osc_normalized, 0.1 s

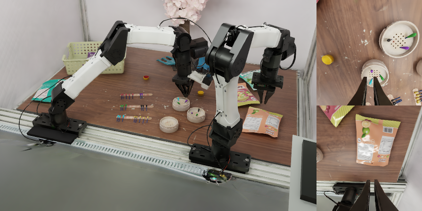R 204 -415 139, 4 1 -100, 1 -100 -1, 11. L 282 -118 65, 1 -13 -99, -98 18 -3, 13. Camera -916 -390 828, 79 26 -56, 31 -95 0

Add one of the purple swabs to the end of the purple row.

[0.000, 0.000, 0.000, 0.000, 0.000, 0.000, 0.76, 0.000, 0.000, 0.000, 0.000, 0.000, 0.000, 0.68]
